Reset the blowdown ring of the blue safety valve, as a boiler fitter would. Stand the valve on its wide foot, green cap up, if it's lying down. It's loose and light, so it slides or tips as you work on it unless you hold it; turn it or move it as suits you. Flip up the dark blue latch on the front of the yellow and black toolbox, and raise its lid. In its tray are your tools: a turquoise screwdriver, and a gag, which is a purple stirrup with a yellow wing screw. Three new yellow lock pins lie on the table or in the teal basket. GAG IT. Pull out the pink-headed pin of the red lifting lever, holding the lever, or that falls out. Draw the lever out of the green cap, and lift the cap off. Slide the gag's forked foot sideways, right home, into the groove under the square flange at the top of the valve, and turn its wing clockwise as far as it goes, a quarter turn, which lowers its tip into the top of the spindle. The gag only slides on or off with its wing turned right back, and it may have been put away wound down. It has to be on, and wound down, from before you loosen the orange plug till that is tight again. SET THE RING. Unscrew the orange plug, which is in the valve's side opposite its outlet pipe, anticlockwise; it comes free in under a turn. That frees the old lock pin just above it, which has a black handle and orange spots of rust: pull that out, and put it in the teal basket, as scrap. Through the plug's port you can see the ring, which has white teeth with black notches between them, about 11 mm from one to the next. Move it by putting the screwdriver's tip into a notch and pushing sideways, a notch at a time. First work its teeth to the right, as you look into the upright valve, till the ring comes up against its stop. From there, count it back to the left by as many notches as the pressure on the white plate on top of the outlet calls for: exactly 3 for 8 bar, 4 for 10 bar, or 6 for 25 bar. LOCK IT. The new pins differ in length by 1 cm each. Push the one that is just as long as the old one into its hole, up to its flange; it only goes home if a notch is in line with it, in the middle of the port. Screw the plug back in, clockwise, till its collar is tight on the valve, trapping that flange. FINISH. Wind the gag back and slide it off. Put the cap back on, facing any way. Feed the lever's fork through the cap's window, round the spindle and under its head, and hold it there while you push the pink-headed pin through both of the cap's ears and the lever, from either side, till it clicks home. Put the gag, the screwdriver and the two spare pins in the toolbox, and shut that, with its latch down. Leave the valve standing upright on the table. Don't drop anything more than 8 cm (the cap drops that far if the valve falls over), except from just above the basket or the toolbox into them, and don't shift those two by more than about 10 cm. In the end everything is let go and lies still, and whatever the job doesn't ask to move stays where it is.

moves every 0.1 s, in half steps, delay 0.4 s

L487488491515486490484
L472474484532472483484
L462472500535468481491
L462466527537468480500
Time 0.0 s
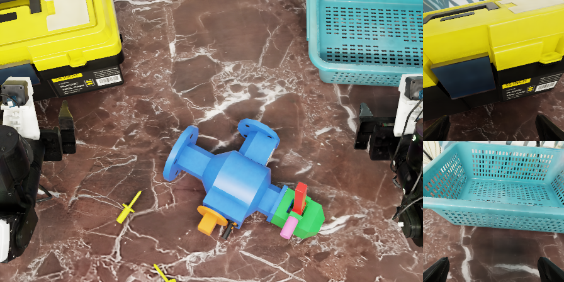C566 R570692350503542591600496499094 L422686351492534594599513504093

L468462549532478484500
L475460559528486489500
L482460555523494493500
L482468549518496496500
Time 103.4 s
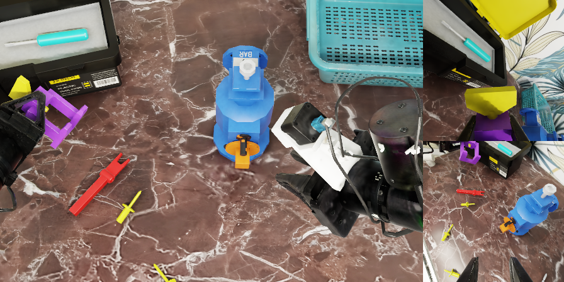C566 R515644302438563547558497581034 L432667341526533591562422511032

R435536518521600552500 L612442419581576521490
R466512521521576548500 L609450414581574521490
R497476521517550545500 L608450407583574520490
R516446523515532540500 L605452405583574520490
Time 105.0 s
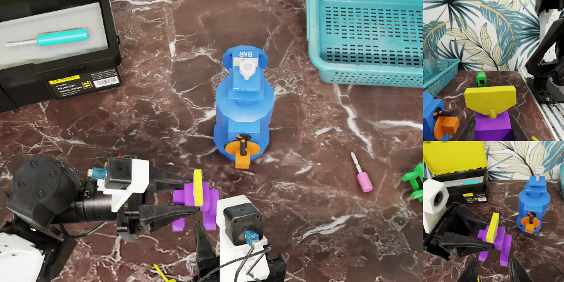C566 R494650290469538587595517527034 L490662302600498501501501400032

R499508498 L500490496505502497490
R499508498 L499490498
R499508498 L499490498
R500508500 L499490498
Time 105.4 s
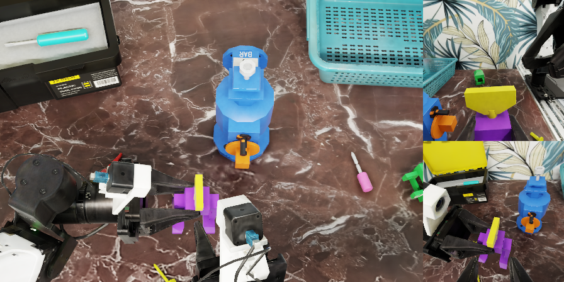C566 R494650290469538587595517527034 L490664301600499499499502400032

R500508500 L499490498
R500508500 L500494500
R499508498
R499506498
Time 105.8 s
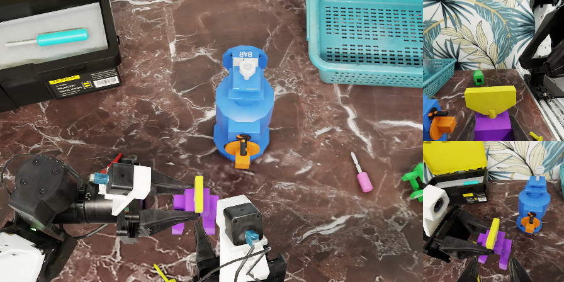C566 R494650290469538587595517527034 L490663300600499498498503400032

R499506498
hold
hold
hold
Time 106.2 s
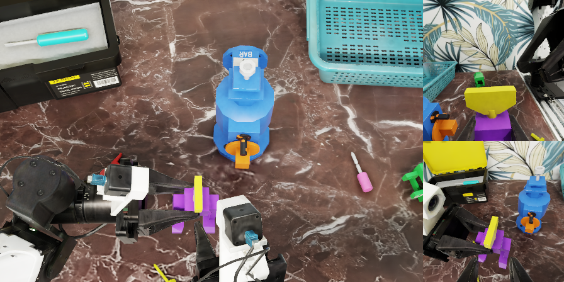C566 R494651290469538587595516527034 L490662300600498498498505400032

hold
hold
R493498508496516497500
R483496515491532495500
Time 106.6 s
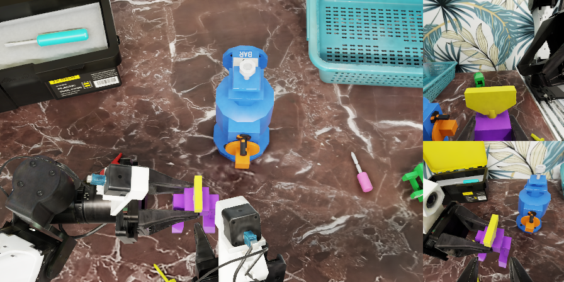C566 R494651290469538587595516527034 L490662300600498498498505400032

R480488519490542498500
R494480521494546501500
R519486526498534501500
R528490531503524501500
R527494533507514501500
R516494532507510501500
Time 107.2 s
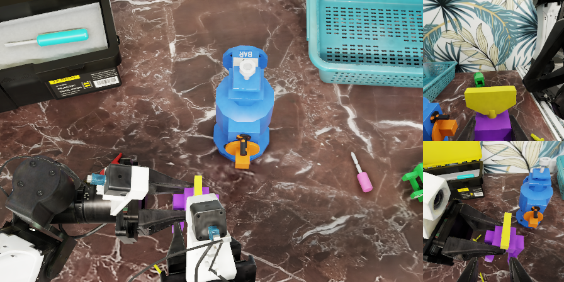C566 R487653291479545587598513516034 L490662300600498498498505400032

R509496529508506503500
R506488522506504504500
R503488521506502504500
R502486519507502505500
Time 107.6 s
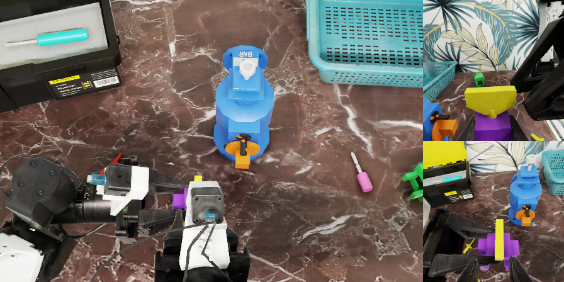C566 R489654295489547588599513505034 L490662300600498498498505400032

R502488521507502505500
R502488521504502505500
R501484520505502506500
R502482513503502507500
